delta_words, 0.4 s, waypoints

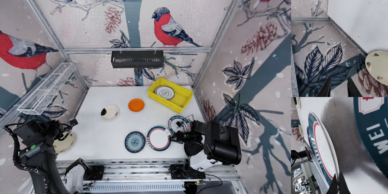R 176 752 238, -80 60 5, 60 80 -3, 4. L -504 553 265, -36 57 74, 24 82 -51, 28. Camera 795, -1 77 64, 100 1 0

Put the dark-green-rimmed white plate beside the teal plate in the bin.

R left 6 up 34 near 2 tipleft 5 close 4 L right 0 open 1
